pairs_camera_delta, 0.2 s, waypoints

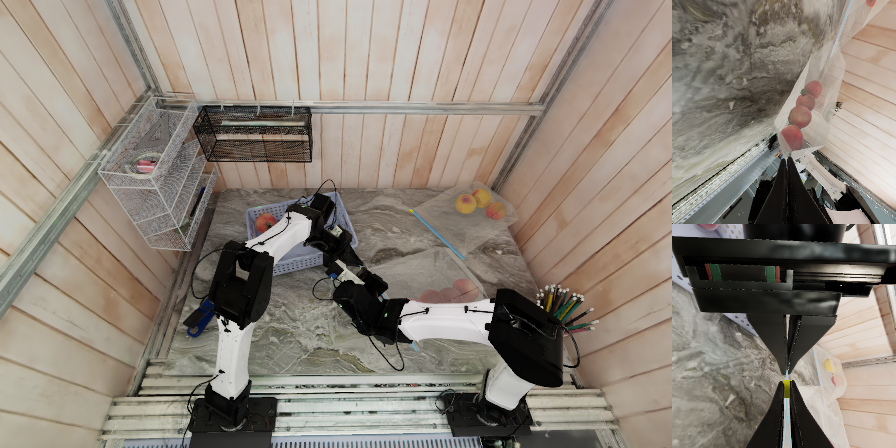R 76 132 841, 1 -48 88, 60 -70 -39, 7. L 64 109 863, 78 53 32, 62 -69 -37, 2. Camera 882, 1 -63 -77

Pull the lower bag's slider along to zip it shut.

R: position x=+1 y=+2 z=-2 rotation rx=+0.0 ry=+0.3 rz=+0.1 grip=-7 | L: position x=+0 y=+0 z=+0 rotation rx=-0.1 ry=+0.1 rz=+0.0 grip=-2
